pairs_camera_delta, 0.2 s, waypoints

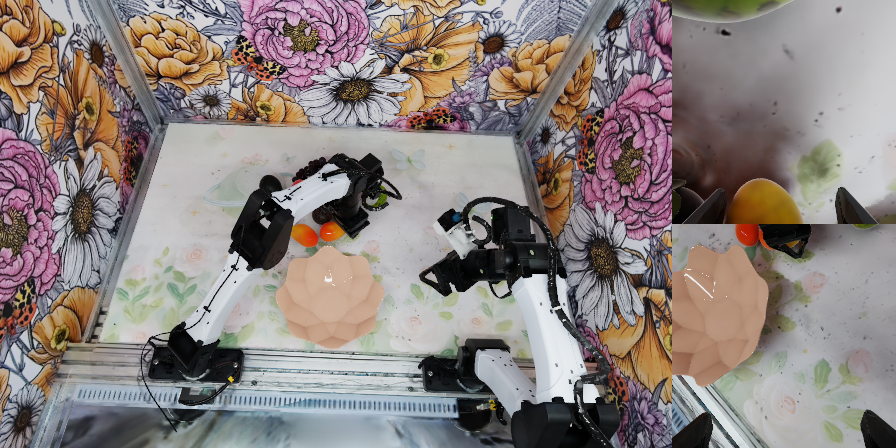R 215 91 868, -55 12 83, 75 -36 55, 91. L 24 7 1109, -1 49 87, 66 66 -37, 68. Camera 982, 2 -51 -86

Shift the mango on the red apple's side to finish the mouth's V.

R: position x=+0 y=+0 z=+0 rotation rx=-0.1 ry=+0.0 rz=-0.1 grip=+1 | L: position x=+1 y=+1 z=+2 rotation rx=-0.2 ry=+0.4 rz=-0.1 grip=-1
